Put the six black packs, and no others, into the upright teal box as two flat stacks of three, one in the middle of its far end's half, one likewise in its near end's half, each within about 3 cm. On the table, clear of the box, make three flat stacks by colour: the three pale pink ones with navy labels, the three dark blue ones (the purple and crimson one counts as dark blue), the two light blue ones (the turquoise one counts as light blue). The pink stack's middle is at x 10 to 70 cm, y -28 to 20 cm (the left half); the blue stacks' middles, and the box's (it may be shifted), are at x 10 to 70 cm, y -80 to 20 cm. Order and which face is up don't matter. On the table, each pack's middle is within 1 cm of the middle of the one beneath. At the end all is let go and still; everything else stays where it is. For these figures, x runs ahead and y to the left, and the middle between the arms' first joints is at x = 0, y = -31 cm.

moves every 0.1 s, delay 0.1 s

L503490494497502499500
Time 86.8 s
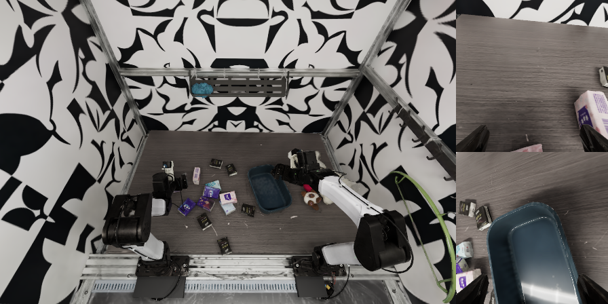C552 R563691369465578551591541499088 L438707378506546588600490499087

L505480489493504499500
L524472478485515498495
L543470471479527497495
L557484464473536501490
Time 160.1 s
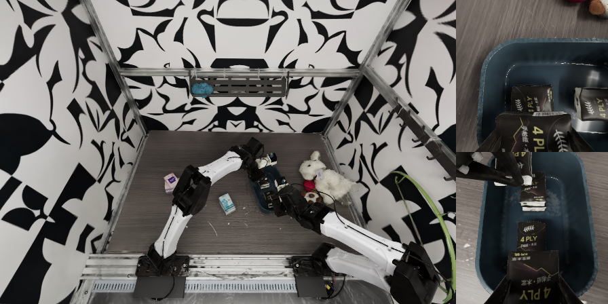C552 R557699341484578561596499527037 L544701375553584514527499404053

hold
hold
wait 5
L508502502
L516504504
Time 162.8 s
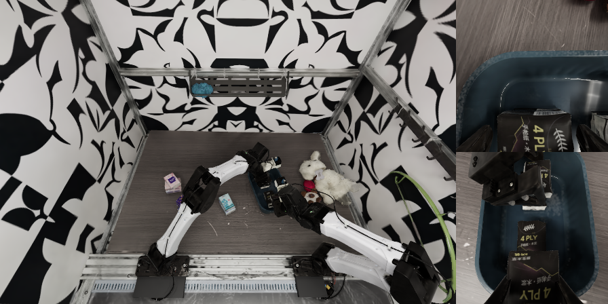C552 R557700341484578560596499527037 L551711377554583514526499404081

L479436489500500502500
L467419489502500503500
R495497510503500502500 L447419486502500504500
R490494521506501504500 L430430484502501506500
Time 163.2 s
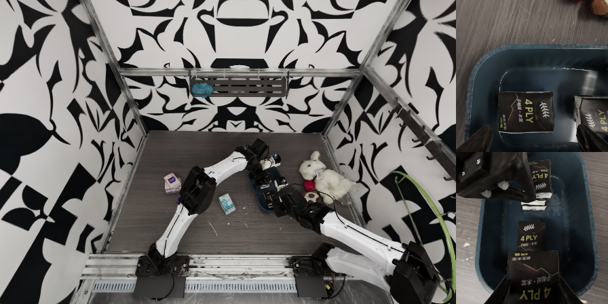C552 R557700341484578560596499527037 L546701374551585512527497404081

R484494535510502505500 L415449480500501510500
R481493546513503506500 L410465475497501513500
R484504539512503505500 L416473474497503513500
R489513529511502503500 L423473474498504511500
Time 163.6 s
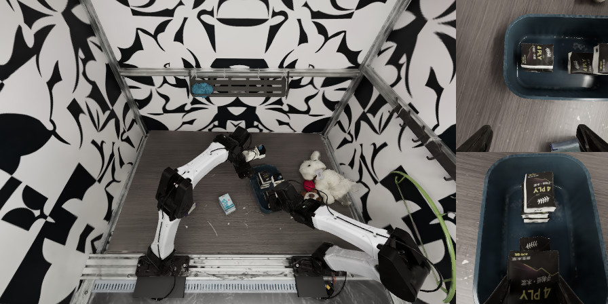C552 R553702349484576563597501524037 L523684371544589514530500404081

R497517515507501500500 L440474479500504508500
R504522504503501498500 L454476484502504505500
R506515501502500497500 L475495489499505505500
R505508501503500498500 L487515492495504506500
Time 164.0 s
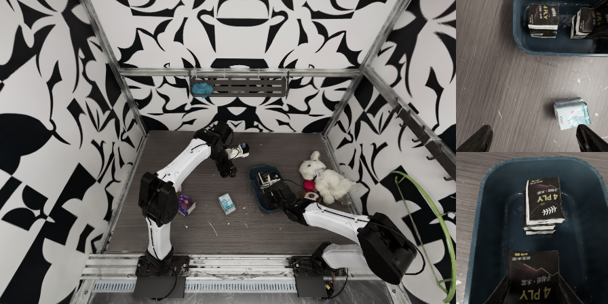C552 R551708353483574565597502523037 L505678368538591513530502405081

R505504501503500498500 L494516493495504505500
R505504500502500498500 L495514493495503504500
R506508499502501497500 L496508493496502503500
R507511499501501497500 L496503493497502502500
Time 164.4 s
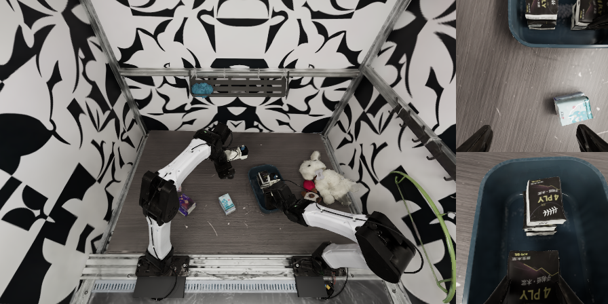C552 R551708353483573566597502523037 L504681368536593510528500404081

R506510499501500497530 L496502494498502502500
R504506500501500498530 L496502494498502502500
R503503500502500499519 L497502495
R504503500 L498501496
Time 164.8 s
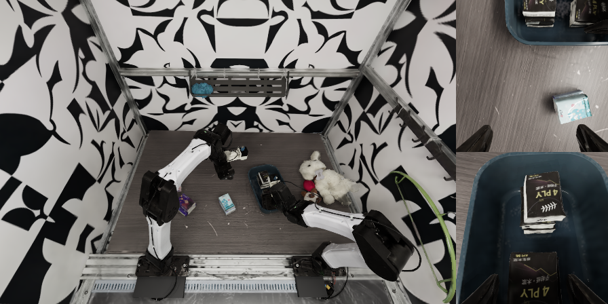C552 R551709353483573567597501523066 L503681367535593509526499404081

R504504499 L499501497
R504504499
R507489495500500498500
R509473492
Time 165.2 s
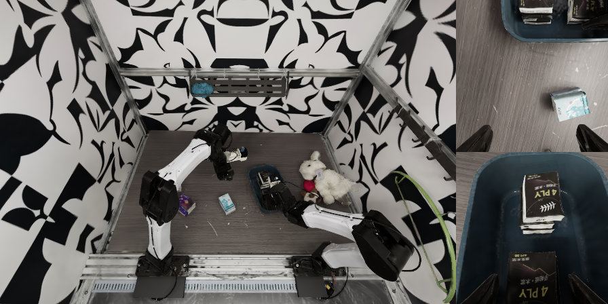C552 R552710353484572567597500523066 L503682366534594508526499403081

R515458485498500498500
R519448482497499499500
R529452477498499500500
R537462471497498500500
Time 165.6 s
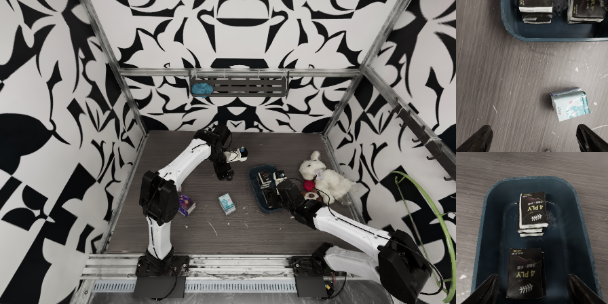C552 R557693351483569571598502521066 L503682366534594508526498403081

R534475473498498499500
R525480480499497499500
R510498488495496497500
R501510493492496496500
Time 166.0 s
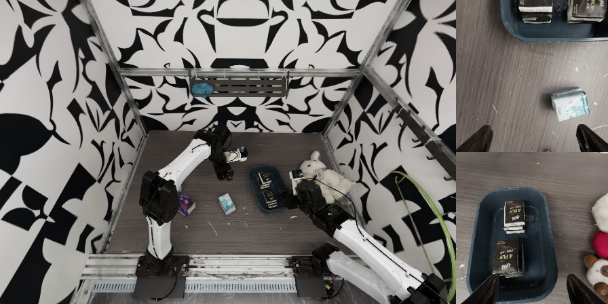C552 R567686346485567573598501519066 L503682366534594508526498403081

R496509496493496497500
R496503497495497499500
R496496498498497501500
R495491498500497502500
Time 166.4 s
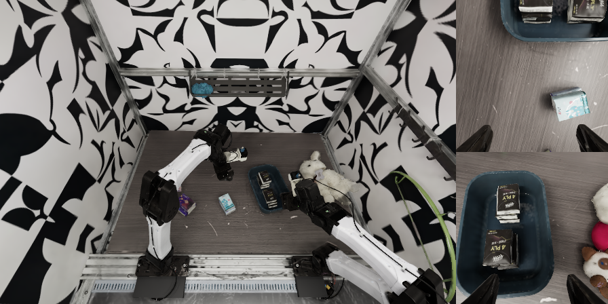C552 R569691345488573567598498520066 L503682366534594508526498403081

R494491499501497503500
R495490499501498503500
R496492499
R497495499
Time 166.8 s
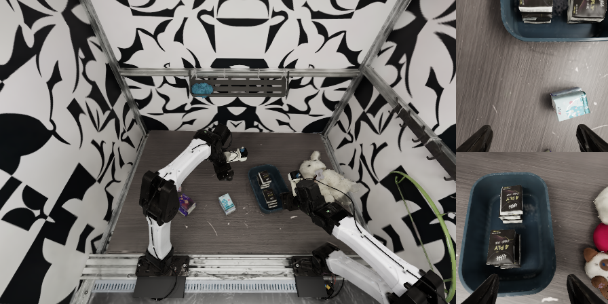C552 R568689345485572567598499522066 L503682366534594508526498403081

hold
hold
hold
hold
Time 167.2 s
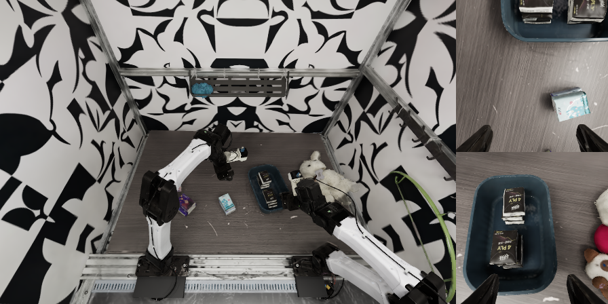C552 R567689344485573567597500523066 L503682366534594508526499403081

hold
hold
hold
hold
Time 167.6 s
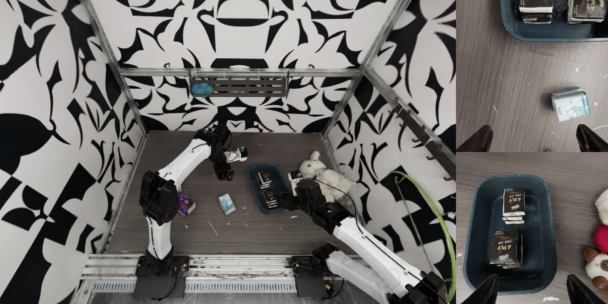C552 R567689344485573567597500523066 L503682366534594508526499403081

hold
hold
hold
hold
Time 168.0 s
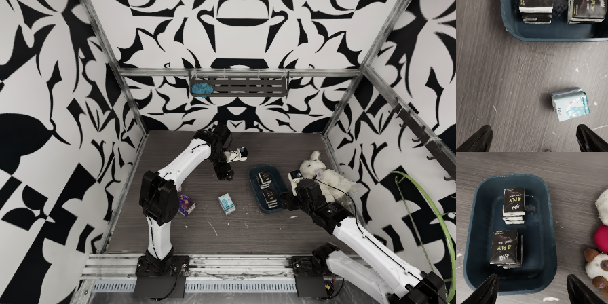C552 R567689344485573567597500523066 L503682366534594508526499403081

hold
hold
hold
hold
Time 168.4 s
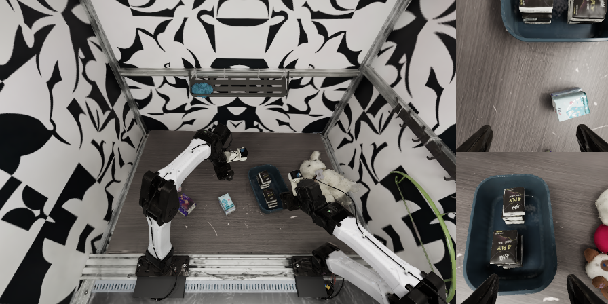C552 R567689344485573567597500523066 L503682366534594508526499403081

done
